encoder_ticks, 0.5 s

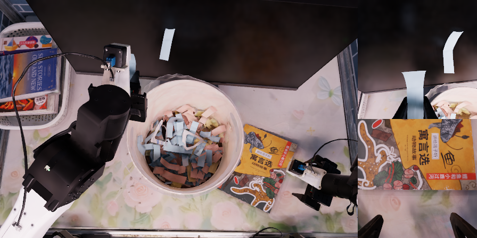R joints -34 79 46 -61 -23 -99, 197 -352 71, 16 37 -91, 91 -42 -1, 89. L joints -37 89 105 -48 -23 -15, 381 99 393, 86 -16 -49, -17 -99 1, 16. Camera 154 -1 938, 25 1 -97, 1 -100 0
1665,2951,2574,1353,1784,920,89,1628,3061,3245,1499,1788,1878,16

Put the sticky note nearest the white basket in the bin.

1665,2951,2574,1353,1784,920,89,1408,3256,3423,1240,1714,1646,12
